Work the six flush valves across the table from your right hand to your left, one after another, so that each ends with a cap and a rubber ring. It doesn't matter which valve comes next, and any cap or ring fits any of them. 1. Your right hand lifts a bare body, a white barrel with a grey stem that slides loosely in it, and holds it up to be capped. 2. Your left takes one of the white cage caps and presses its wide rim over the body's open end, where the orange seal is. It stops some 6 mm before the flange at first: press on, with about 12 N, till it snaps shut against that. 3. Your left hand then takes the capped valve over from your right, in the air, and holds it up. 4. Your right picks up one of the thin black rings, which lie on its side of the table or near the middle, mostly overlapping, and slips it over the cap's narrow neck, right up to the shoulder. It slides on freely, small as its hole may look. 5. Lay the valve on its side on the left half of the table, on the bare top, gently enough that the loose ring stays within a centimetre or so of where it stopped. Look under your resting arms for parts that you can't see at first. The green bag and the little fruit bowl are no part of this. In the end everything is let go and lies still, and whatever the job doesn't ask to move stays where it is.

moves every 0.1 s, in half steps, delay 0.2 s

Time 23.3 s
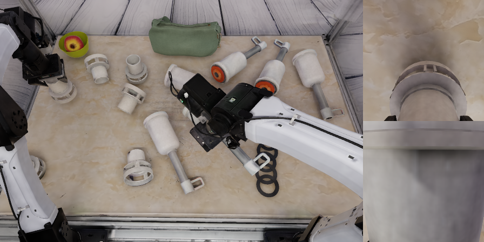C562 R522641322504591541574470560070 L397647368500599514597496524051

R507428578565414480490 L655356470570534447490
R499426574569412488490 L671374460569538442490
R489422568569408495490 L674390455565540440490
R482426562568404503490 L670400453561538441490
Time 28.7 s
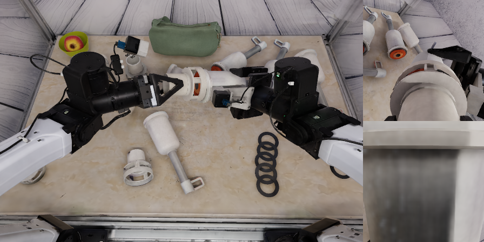C562 R530622344450550571510422562070 L496608333591519536538426444051

R487488503504494505490 L507496502
R486486501504494505490 L506492501
R486486501504494505490 L506494501
R487486503504494505490 L506492501
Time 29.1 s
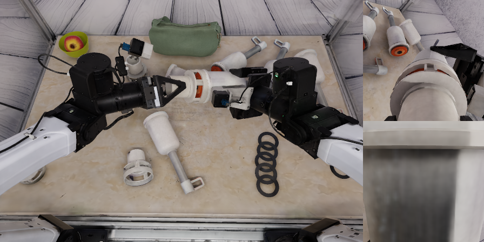C562 R530623344451551571510422562070 L497609333591521536538426445051

R487486503504494505490 L506492501
R487486500504494505490 L504494499
R489486498504494505490 L504496499
R489488498502494503490 L503496498
R489488498502494503490 L503496498
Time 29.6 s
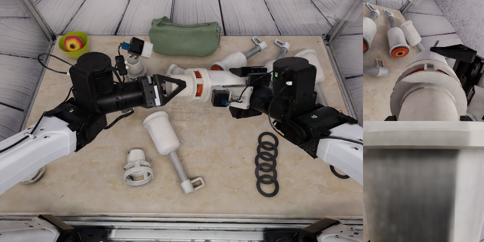C562 R530623345451550571510422562070 L497609334591520536539426445051

R490490497502494503490 L503498498
R490492497502494503490 L503500498
R492494496 L502502496
R492496496 L502502496
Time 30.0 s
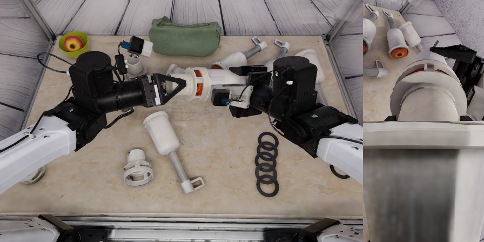C562 R530622345450549571510422561070 L497608334591520536538426445051

R496498498
R496496498
R496496498
R496496498
R496498498
R496498498
R496498498
R496498498
R496498498
R496498498
R496498498 L511516504497504500490
R496498498 L520526510493508498490
R496498498 L539548518489514496490
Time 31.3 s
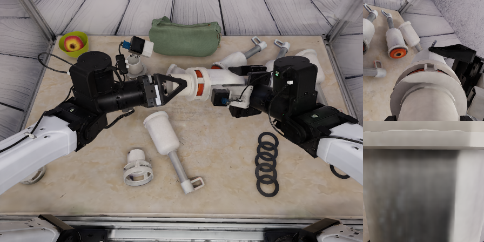C562 R529622345449549571511422561070 L498608334591520536538426444051

R491498494 L554566524485518497490
R480496490500492503490 L563582523481522495490
R462488483502486506490 L569592521478524497490
R446480478503478510490 L550580507481518502490
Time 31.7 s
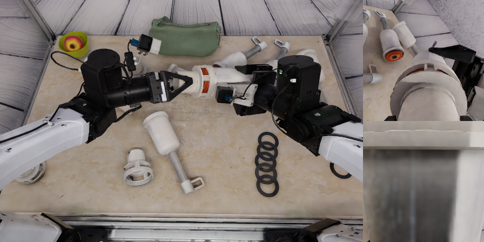C562 R535623347456551574512422561070 L503611338594516530531425442051

R431470475507472515490 L537564492484512505490
R415462471509466518490 L495520466491494512490
R413460471510464520490 L461484452498482517490
R415460471510464520490 L446466443501476517490
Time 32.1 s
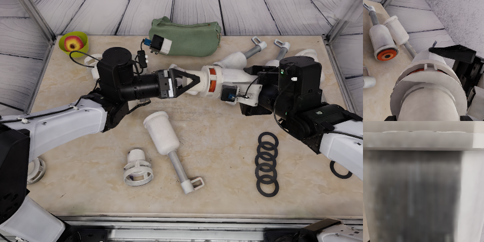C562 R541627348465556575513423563070 L507616342597512523523422442051

R432462477509470518490 L443454448503476518490
R455476481504480512490 L466472465501486512490
R477492483498490504490 L484494479499494508490
R492506486 L496510488496498505490
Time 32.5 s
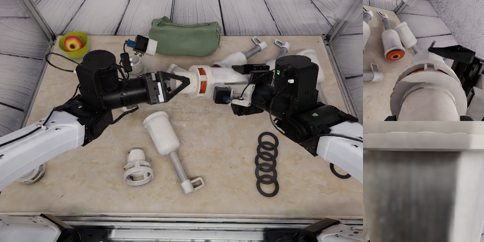C562 R531621347451548573511421560070 L499609336592517534535425444051

R496510488494498499490 L498514491
R497508490 L498512491
R497506490 L498512491
R497506490 L498512491
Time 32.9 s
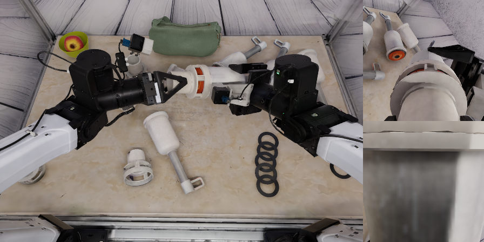C562 R529620346449547572511420560070 L498607335592518536537426444051

R497506490 L498512491
R497506490 L498512491
R497506490 L498512491
R497506490 L498512491
R497506490 L498512491
R497506490 L498512491
R497506490 L498512491
R497506490 L498512491497498502526
R497506490 L498512491497498502526
R502506493 L497512492497498502520
R524508509499512496490 L490508500
R524504509499512496490 L490506503
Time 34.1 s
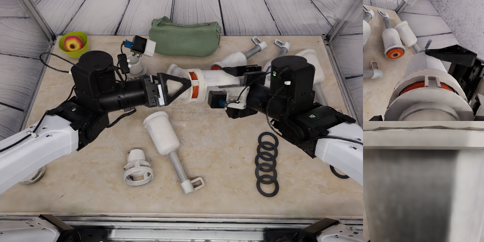C562 R525621344444547568508421561070 L499608333592519535536426444075

R523502510501512494490 L491504504
R524504512501512494490 L471498492498498501510
R527510515500514493490 L450488478498500501510
R524512515498514494490 L436484468498502501506
